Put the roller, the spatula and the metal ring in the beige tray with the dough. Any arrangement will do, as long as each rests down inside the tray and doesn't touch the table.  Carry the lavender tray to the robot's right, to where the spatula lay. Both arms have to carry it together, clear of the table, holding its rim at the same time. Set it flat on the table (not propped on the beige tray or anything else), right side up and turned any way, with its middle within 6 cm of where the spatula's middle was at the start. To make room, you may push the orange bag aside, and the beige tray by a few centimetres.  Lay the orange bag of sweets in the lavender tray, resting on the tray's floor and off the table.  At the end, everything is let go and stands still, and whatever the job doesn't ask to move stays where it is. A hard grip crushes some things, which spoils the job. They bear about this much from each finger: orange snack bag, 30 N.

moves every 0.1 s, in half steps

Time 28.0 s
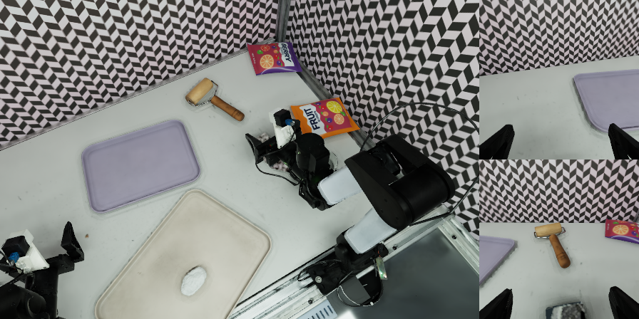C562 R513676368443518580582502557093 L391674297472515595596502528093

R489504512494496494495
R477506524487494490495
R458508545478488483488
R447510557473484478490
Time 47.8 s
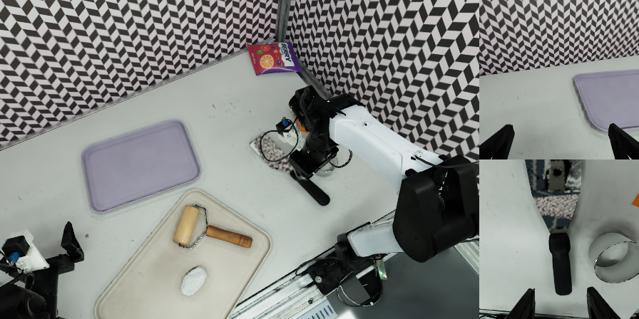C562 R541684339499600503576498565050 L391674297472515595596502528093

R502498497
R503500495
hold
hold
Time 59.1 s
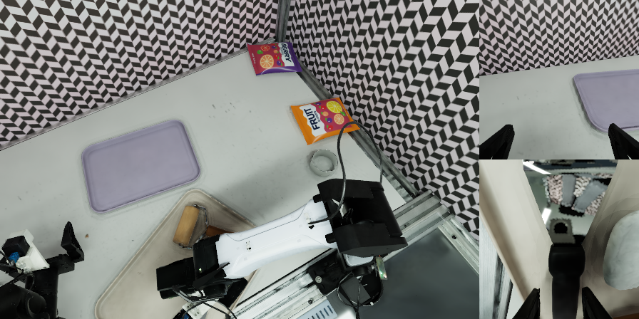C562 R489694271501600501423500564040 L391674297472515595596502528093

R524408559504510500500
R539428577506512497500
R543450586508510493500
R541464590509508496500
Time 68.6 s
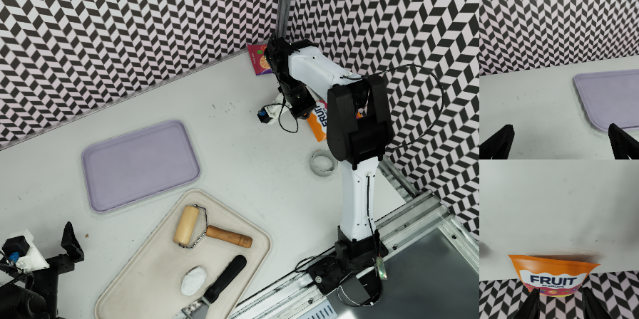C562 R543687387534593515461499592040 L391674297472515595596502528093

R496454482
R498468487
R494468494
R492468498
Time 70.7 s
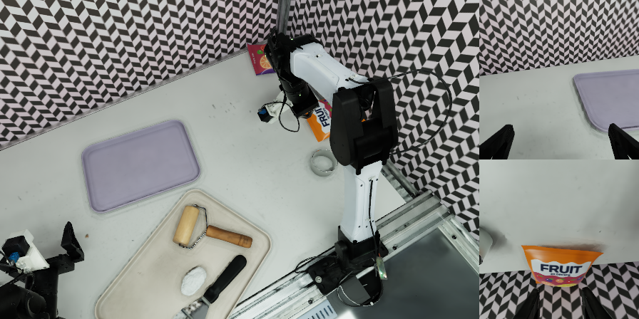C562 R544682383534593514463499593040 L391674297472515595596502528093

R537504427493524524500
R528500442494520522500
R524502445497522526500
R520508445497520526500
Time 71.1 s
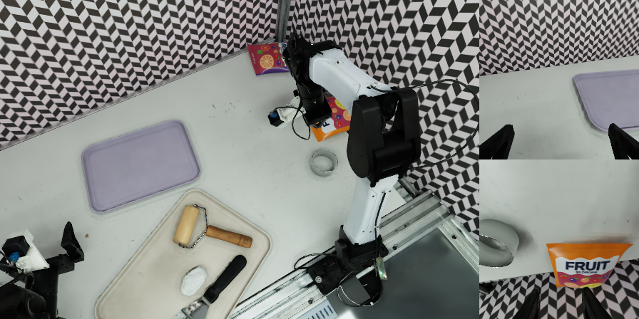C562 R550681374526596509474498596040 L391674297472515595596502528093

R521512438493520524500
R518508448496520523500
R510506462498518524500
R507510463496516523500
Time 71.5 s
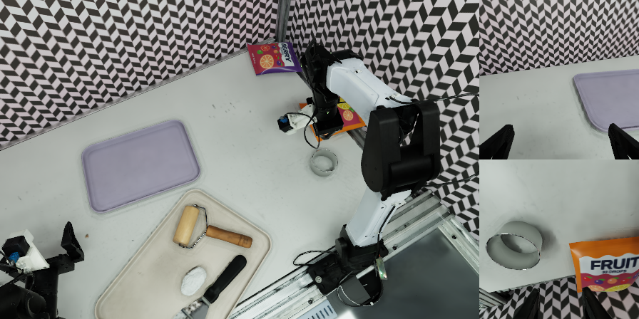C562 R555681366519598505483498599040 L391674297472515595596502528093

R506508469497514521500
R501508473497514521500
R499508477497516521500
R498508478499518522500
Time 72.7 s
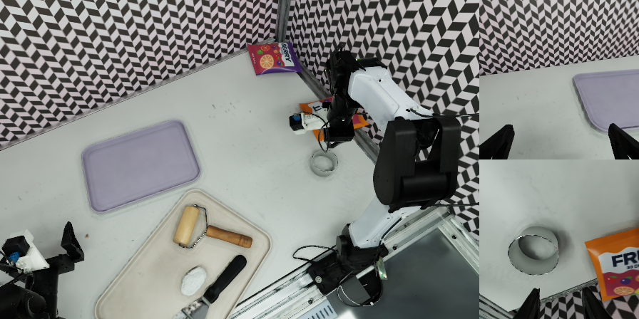C562 R558682360503600503499497600040 L391674297472515595596502528093

R492506493498502508500
R494506494499502506500
R496504495
R498502499
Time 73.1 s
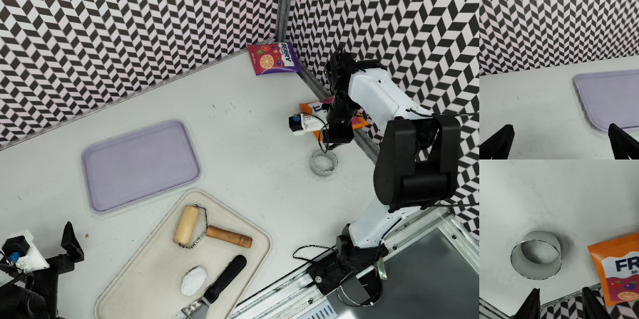C562 R557683359500600501500499600040 L391674297472515595596502528093

hold
hold
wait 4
R500520500
R499542502
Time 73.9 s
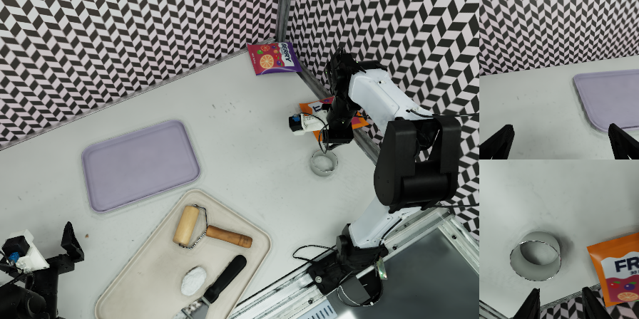C562 R557683360500600502500498600040 L391674297472515595596502528093

R499566502
R499580506
R499576511
R498570512
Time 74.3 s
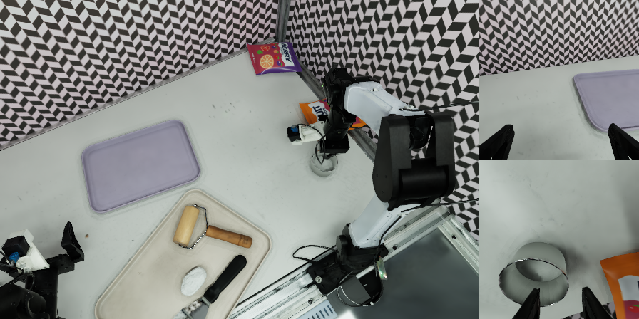C562 R557694358500600501501499600040 L391674297472515595596502528093

R497552514
R498538512
R498530508
R498526503
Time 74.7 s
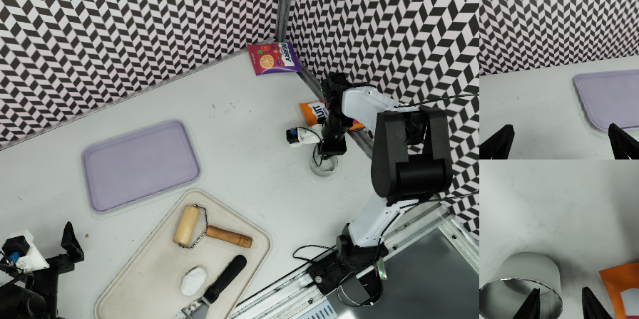C562 R557697360500600504501496600040 L391674297472515595596502528093

R498524499
R499522497494500499500
R498520495493500501500
R498518495493500501500
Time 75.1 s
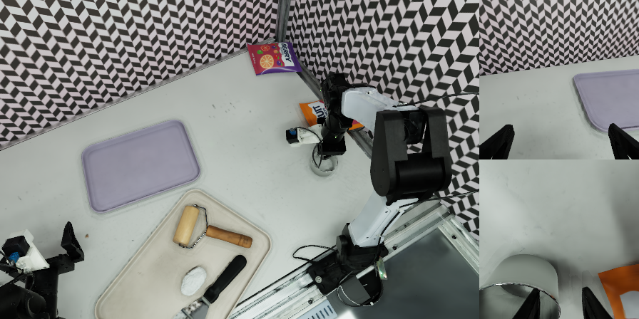C562 R557698360499600505501495600040 L391674297472515595596502528093

R498518495493500501500
R498518495494500499500
R500514496494500499460
R499508497496500500460
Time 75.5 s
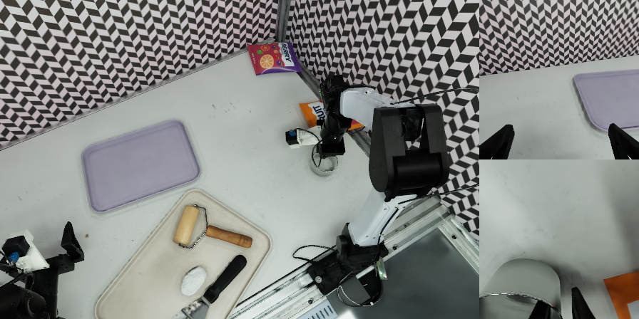C562 R557700360500600502501498600013 L391674297472515595596502528093

R501502498498498499480
R500500500
R499500497
R501500498
R501488498
R501478498
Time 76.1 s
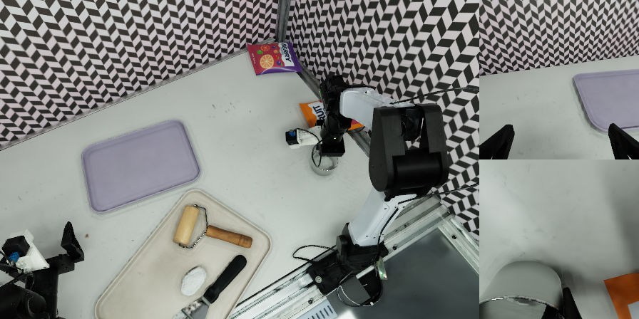C562 R557700360500600502501498600004 L391674297472515595596502528093

R501450498
R500422500
R501408503
R501404498
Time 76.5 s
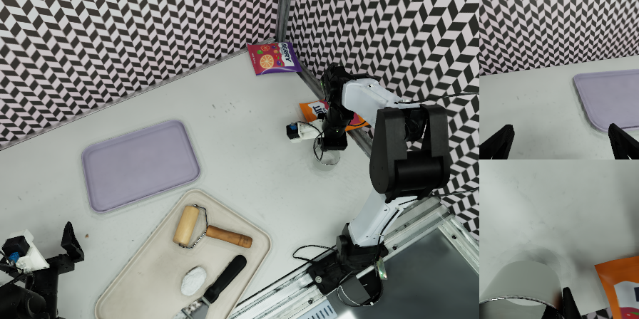C562 R557694360500600500501500600004 L391674297472515595596502528093

R502428492
R501454489
R501472489
R501478494
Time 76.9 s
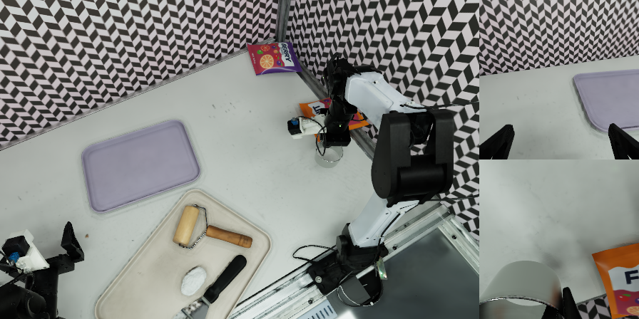C562 R557688359500600499501501600004 L391674297472515595596502528093

R500478500
R500478504506500501496
R502482505506500501496
R502490505
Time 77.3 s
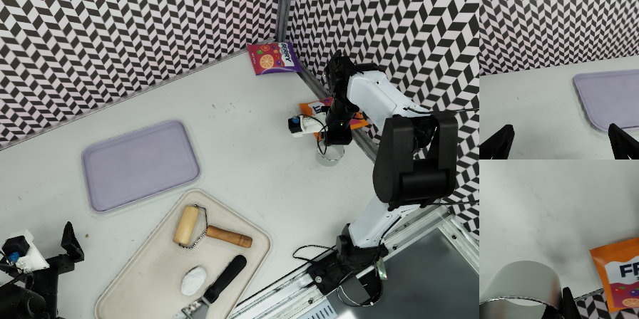C562 R557685359500600501501499600004 L391674297472515595596502528093

hold
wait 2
R487502490500506500496
R474502481500514500496
R453502462500526500496
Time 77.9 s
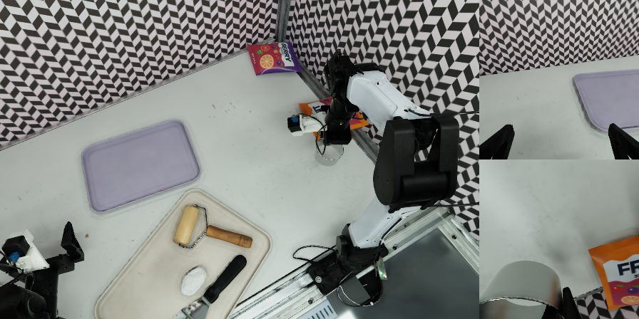C562 R555684359499600502503498600004 L391674297472515595596502528093

R435506445499534502496
R448510450497532501496
R450510451497534501496
R446512449497536501496
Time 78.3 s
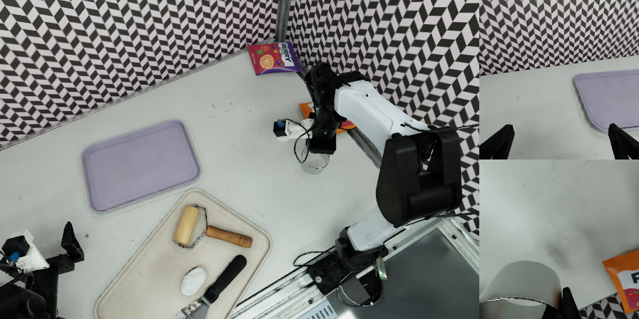C562 R546683352499600503514497599004 L391674297472515595596502528093

R436512439496536500496
R430510437497538501496
R431510438498540499496
R435512436497542498496
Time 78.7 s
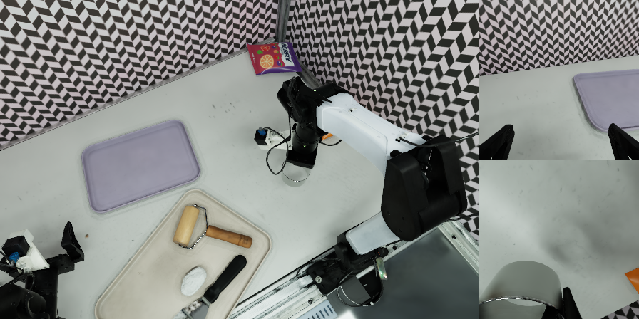C562 R533683343498600503525498597004 L391674297472515595596502528093

R437512437497544498496
R440512439497544498496
R442512440497544498496
R440510439497544498496
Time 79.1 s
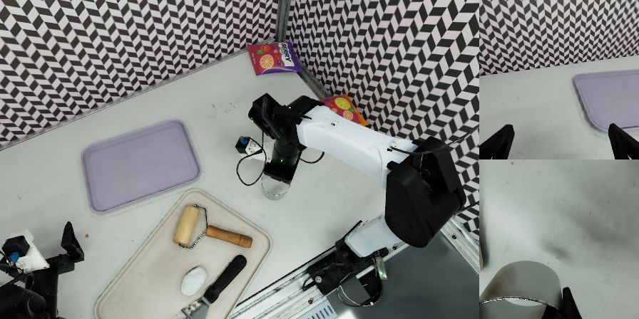C562 R522683333498600502539499592004 L391674297472515595596502528093

R439510441497544496496
R437510441499544497496
R435510445499544497496
R432508450499544497496
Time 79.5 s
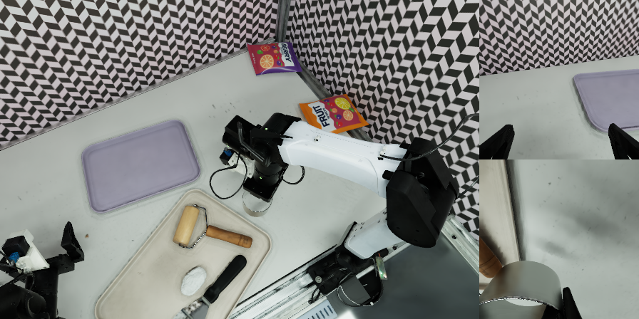C562 R511683322498600500551501586004 L391674297472515595596502528093

R430508454501544498496
R428508453501544498496
R426508452501544498496
R426508452501544498496
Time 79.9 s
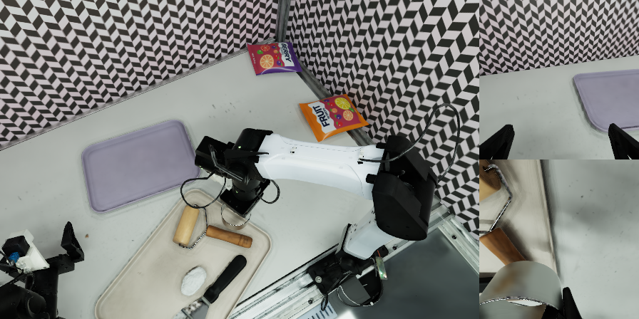C562 R501683315498600500562501578004 L391674297472515595596502528093

R426508452501542498496
R427510450501542498496
R428510448501542498496
R429512446500542496496
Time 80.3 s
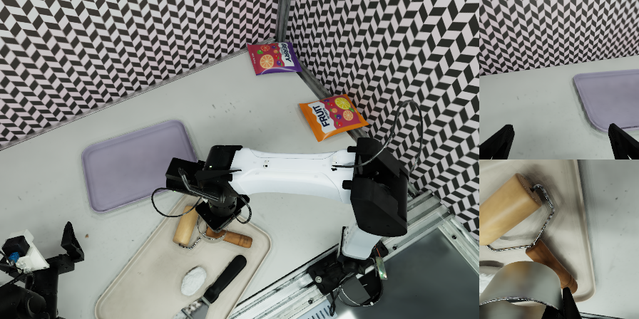C562 R488683305498600499575502567004 L391674297472515595596502528093

R429512446500540496496
R431512447500540496496
R432514446502540497496
R432514446502540497496
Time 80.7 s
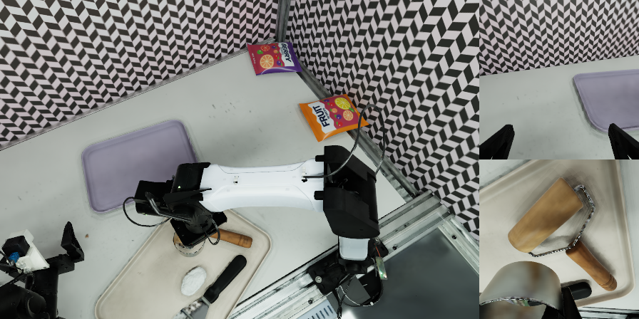C562 R476682296498600499584502555004 L391674297472515595596502528093

R432516446500538496496
R435532448500534496496
R442548451501530494496
R453556457501524494496
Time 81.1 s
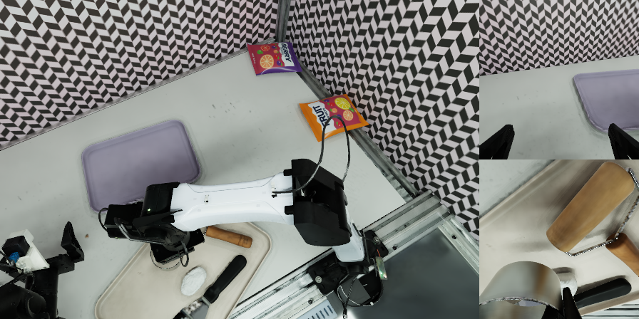C562 R466685288498600499590502543004 L391674297472515595596502528093

R463550468503520495496
R474550481504514497496
R479548488503510499496
R483550493502508501496
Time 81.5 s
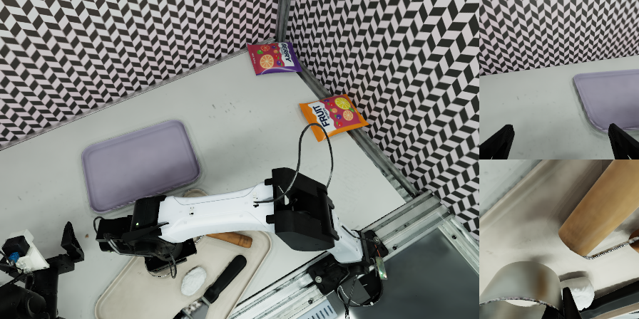C562 R463689285500600499592501539004 L391674297472515595596502528093

R485552494503506499496
R492554493
R497554494
R501556494
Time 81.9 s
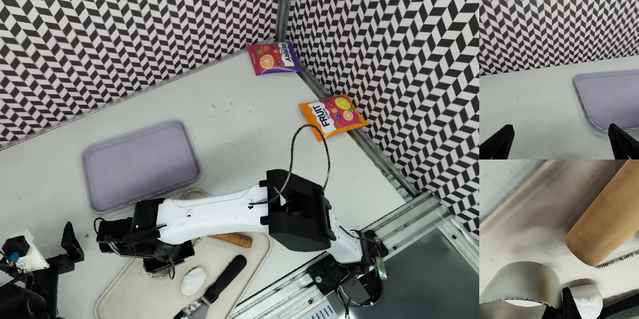C562 R461692285498600499593502537004 L391674297472515595596502528093

R501550494
R500548496
R500548496
R501546494
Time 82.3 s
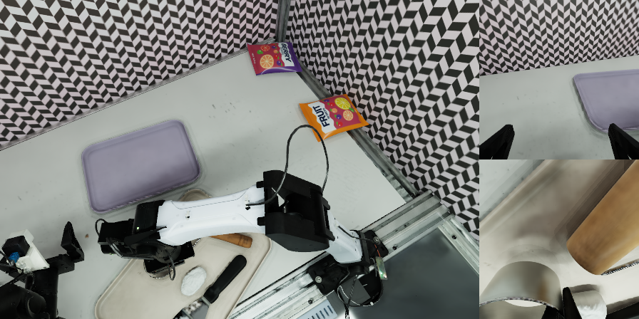C562 R461694285498600499593502537004 L391674297472515595596502528093

R503544495
R503540495
R504536493
R506536494503502495520
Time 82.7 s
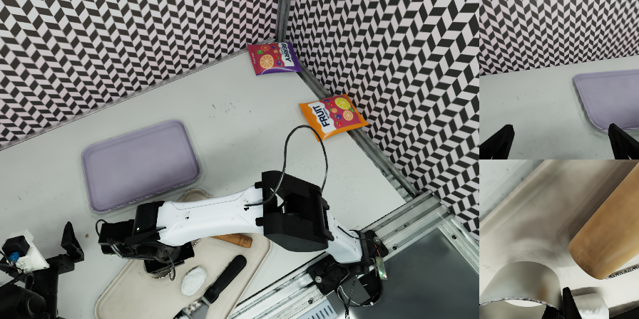C562 R460695285498600499593503537006 L391674297472515595596502528093

R506536494503502495520
R506532497503502495516
R503520499
R498506503
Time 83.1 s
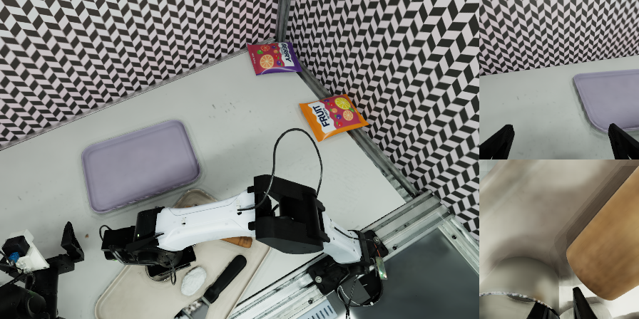C562 R461700284501600499593500537023 L391674297472515595596502528093

R498498503
R500498504
hold
hold
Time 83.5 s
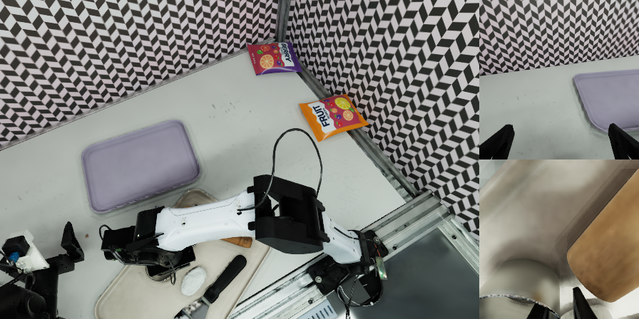C562 R461700284500600500593500536023 L391674297472515595596502528093

hold
hold
R500482500
R500464500
R501436507502498501500
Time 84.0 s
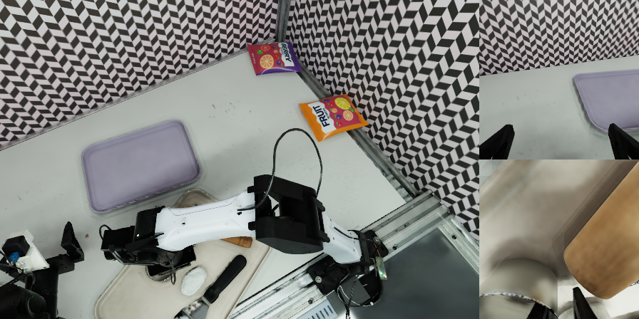C562 R461699284501600500593499536023 L391674297472515595596502528093

R497410514504496505500
R499418513503496506500
R501424539507494508500 L504502505498494499494
R502428565508492509500 L508506511495488497494
